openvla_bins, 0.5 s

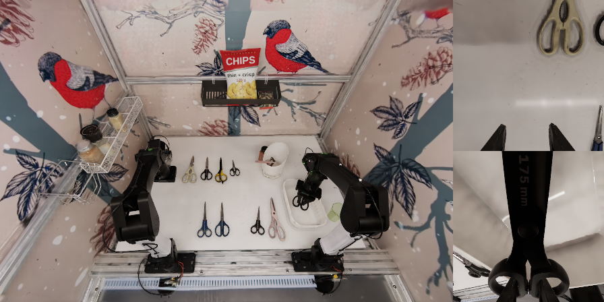R 343 232 838, -15 81 57, 88 37 -29, 18. L -272 138 869, 1 49 87, 100 0 -1, 38. Camera 883, 0 -65 -76

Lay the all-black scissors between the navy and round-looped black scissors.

89 135 117 128 119 116 0 128 128 128 128 128 128 112
